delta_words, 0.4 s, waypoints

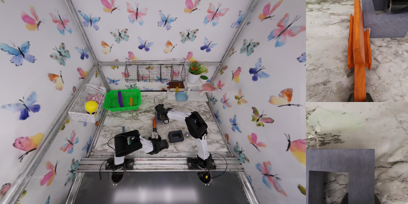R 88 859 517, -3 90 44, 100 1 4, 20. L 17 865 350, -1 50 87, 100 0 1, 12. Camera 888, 0 77 64, 100 0 0

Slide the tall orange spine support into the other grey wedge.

R right 11 down 21 near 19 tipnear 5 ccw 1 tipright 3 close 20 L left 4 up 1 away 37 tipleft 1 close 12
